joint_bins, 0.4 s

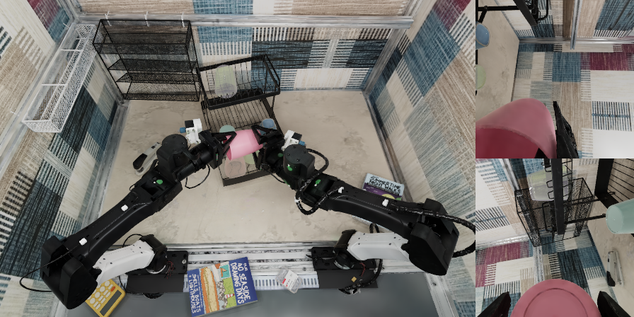R joints 52 69 43 20 17 99, 296 -22 280, 83 55 -12, -18 5 -98, 72. L joints -38 59 46 8 13 -88, 274 46 321, 63 -77 -10, 6 -8 100, 7. Camera -156 28 920, 51 0 -86, -2 -100 -2

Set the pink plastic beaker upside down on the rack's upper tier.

128 128 128 128 130 129 72 129 128 128 127 129 128 0
